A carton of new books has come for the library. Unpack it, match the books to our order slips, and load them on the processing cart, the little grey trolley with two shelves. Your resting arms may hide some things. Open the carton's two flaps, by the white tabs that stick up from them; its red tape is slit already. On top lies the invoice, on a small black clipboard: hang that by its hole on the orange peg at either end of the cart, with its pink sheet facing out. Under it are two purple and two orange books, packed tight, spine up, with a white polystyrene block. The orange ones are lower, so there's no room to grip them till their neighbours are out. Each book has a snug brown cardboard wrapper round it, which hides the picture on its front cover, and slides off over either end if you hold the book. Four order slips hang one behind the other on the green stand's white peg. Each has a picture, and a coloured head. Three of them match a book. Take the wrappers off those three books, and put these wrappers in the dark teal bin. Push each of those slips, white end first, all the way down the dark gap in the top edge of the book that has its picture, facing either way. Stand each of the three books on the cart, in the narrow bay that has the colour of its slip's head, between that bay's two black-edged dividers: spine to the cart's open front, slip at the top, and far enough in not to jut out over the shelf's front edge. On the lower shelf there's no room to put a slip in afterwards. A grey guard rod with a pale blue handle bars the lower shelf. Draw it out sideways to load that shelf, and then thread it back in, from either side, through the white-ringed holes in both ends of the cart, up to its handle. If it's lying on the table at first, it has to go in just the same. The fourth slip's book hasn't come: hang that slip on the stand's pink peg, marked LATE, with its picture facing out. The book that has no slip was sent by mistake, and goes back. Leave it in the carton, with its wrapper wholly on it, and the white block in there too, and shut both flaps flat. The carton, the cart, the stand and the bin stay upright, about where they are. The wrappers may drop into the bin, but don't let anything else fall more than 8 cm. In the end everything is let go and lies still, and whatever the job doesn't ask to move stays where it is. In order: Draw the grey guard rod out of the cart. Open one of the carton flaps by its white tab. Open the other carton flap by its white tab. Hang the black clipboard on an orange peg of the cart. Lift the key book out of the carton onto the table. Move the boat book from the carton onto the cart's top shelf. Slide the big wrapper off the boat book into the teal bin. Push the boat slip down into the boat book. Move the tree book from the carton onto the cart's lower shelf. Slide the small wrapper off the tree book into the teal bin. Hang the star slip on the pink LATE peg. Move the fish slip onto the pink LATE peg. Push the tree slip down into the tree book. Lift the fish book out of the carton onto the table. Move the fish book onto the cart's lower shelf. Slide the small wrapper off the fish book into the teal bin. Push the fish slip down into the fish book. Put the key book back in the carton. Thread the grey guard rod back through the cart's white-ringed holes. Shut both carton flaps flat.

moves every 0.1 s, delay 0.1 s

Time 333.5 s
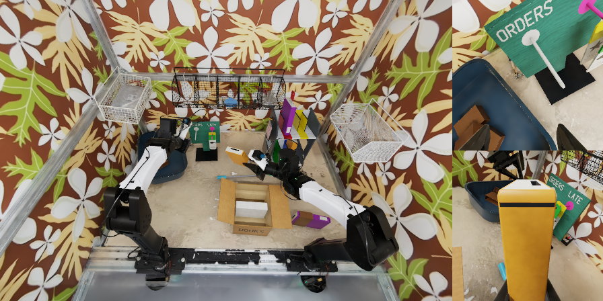C550 R520661368418527551543471585025 L448663400511568573589526462058

R503509501 L526501499493480491500
R503507501 L523501501494481493500
R502504502 L529499503497482493500
R501501502 L529498503499481492500
L529498506500481493500
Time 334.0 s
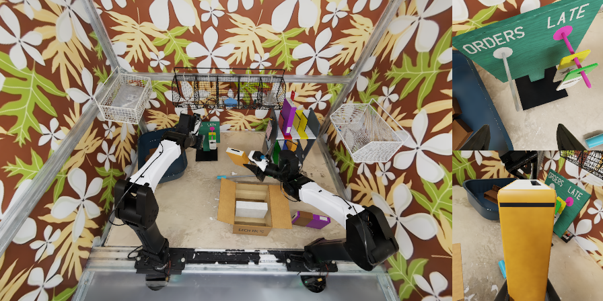C550 R520663368419527552545472585025 L463662401507572569597511479058

L527500506500483494500
L520500506501485495500
L513500504501487497500
L509499503502489498500
L508498503502491499500
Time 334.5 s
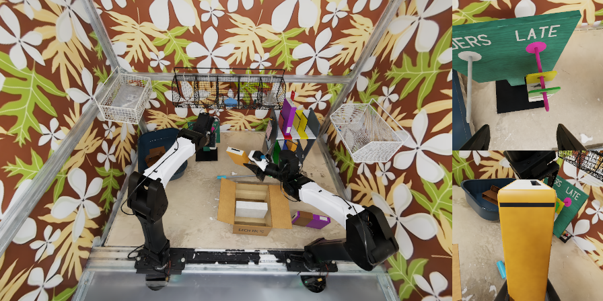C550 R520662369419527553545471584025 L476663403503572569600502494058

L506498503502493499500
L505497504502494500500
L505497503502494500500
L506497503502495501500
L506498502501495501500
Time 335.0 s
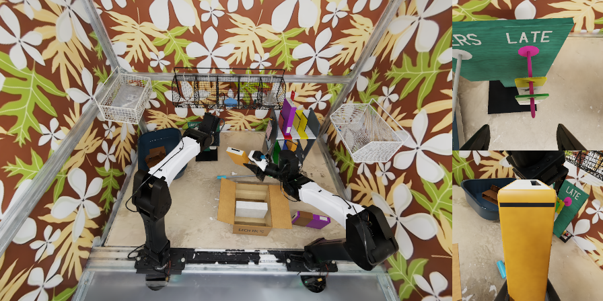C550 R520663369419527552545471584025 L479663404501571570600498501058

L503498502501496502500
L500498501501497502500
L498498500501498503500
L497497500501498503500
L497497500501498503500
